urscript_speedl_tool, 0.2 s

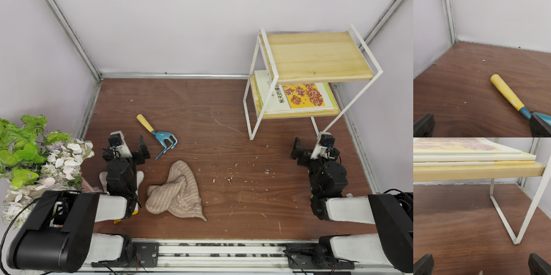R 378 668 343, 15 19 97, 99 -6 -14, 94. L -276 672 345, -23 21 95, 97 -1 23, 94. Camera 769, 1 88 47, 100 -1 0

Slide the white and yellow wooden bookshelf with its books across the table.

speedl(in_tool([0.000, 0.000, 0.000, 0.00, 0.00, 0.00]), a=5) # right
rq_move(90) # right
speedl(in_tool([0.003, 0.022, -0.008, -0.03, 0.00, 0.00]), a=5) # left
rq_move(91) # left
